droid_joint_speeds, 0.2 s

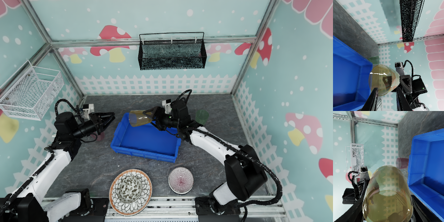R joints 32 86 59 9 -33 74, 336 14 265, 39 88 -27, -2 -29 -96, 63. L joints 1 62 39 11 50 -69, 327 182 285, 65 -75 -14, -6 -23 97, 24. Camera -129 -76 880, 63 0 -77, -1 -100 -1

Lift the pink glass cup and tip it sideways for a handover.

[0.02, -0.08, 0.26, -0.76, 0.39, -0.35, 0.39, 0.06, 0.02, 0.18, -0.62, -0.36, 0.72, 0.75]
